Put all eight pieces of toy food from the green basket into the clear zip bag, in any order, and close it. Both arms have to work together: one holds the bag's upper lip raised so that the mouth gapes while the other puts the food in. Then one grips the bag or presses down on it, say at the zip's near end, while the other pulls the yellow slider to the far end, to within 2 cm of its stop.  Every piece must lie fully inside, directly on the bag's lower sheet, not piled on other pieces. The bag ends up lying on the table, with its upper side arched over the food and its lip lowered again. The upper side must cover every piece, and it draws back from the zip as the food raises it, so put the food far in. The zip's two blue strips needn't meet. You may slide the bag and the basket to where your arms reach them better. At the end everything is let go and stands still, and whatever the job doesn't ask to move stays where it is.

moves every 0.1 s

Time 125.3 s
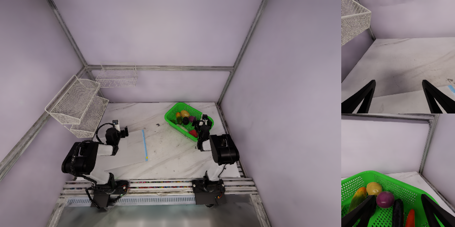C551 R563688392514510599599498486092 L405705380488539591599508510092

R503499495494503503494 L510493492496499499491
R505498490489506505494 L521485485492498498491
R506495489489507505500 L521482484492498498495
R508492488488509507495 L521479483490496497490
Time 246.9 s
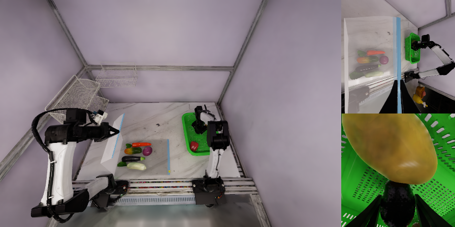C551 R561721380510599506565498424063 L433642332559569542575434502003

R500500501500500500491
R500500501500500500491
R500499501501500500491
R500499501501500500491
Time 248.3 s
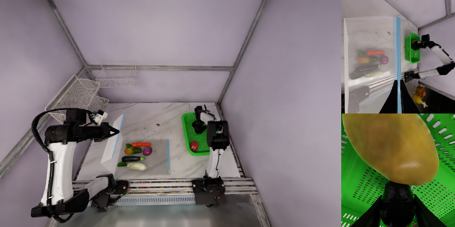C551 R561721381510599507565499424055 L433642332559569542575434502003

R500451501
R501433500
R501420496
R501413490
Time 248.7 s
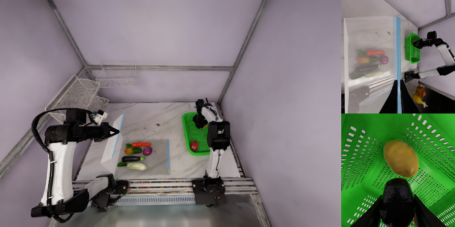C551 R561704386509599510565502424055 L433642332559569542575434502003

R488431479498497499500
R475452470496494499500
R467471464494492498500
R459481467495491498500
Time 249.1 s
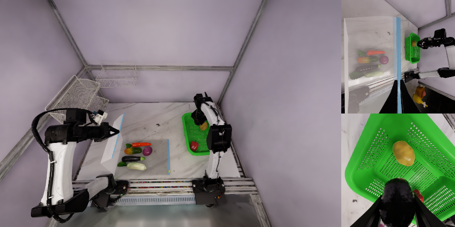C551 R554691381508599509570500429055 L433642332559569542575434502003

R459485472497491498500
R461486474499492498500
R474488478500495498500
R475490477500496498500
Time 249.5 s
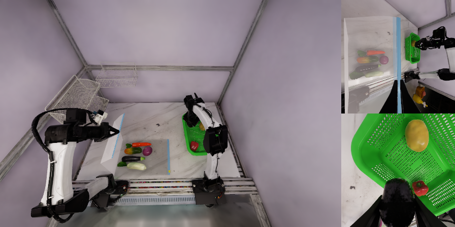C551 R540690376507599509578500437055 L433642332559569542575434502003

R472491477500495498500
R466490476500494498500
R473490480501495498500
R473491479501495498500
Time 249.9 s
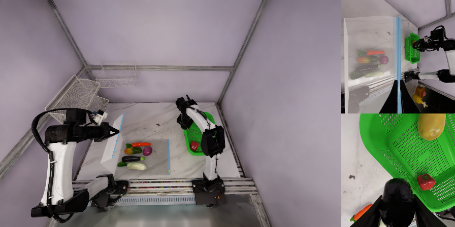C551 R528690372506599509583500445055 L433642332559569542575434502003

R473493479501495498500
R468494478501493498500
R474494481501495498500
R475497482501495498500
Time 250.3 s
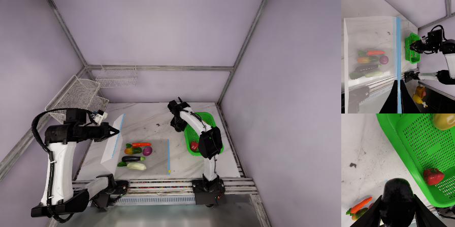C551 R517690366505599509588500453055 L433642332559569542575434502003

R474500483501495498500
R469504482501493498500
R474504484501494497500
R473509485501494497500
